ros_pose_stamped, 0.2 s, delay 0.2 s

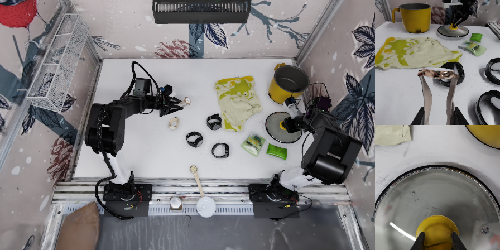R 305 -406 54, 44 13 -89, 32 -95 1, 28. L 356 89 129, 6 -96 -28, -100 -7 2, 28. Camera -154 45 931, 46 1 -89, 1 -100 -1
right_pose: {position: {x: 0.3048, y: -0.4055, z: 0.0536}, orientation: {x: -0.959, y: -0.159, z: -0.235, w: 0.031}}
right_gripper: {position: 0.0279}
left_pose: {position: {x: 0.3563, y: 0.0890, z: 0.1292}, orientation: {x: 0.588, y: -0.540, z: 0.434, w: 0.417}}
left_gripper: {position: 0.0281}

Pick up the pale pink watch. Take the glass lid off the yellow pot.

right_pose: {position: {x: 0.3046, y: -0.4005, z: 0.0437}, orientation: {x: -0.954, y: -0.164, z: -0.246, w: 0.045}}
right_gripper: {position: 0.0213}
left_gripper: {position: 0.0215}
